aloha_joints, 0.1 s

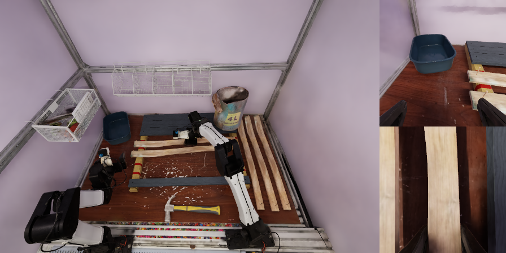R joints 20 143 124 -49 -24 -68, 511 -44 42, 18 48 -86, 98 0 21, 35. L joints 6 88 18 56 1 -1, 387 338 114, 97 8 -25, 9 -100 2, 88. Camera -85 -61 878, 65 -2 -76, -5 -100 -2
[0.107, 1.545, 0.321, 0.984, 0.016, -0.018, 1.00, 0.354, 2.503, 2.167, -0.859, -0.412, -1.193, 0.40]

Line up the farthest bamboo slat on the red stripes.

[0.107, 1.545, 0.321, 0.984, 0.016, -0.018, 1.00, 0.352, 2.486, 2.151, -0.848, -0.417, -1.192, 0.00]
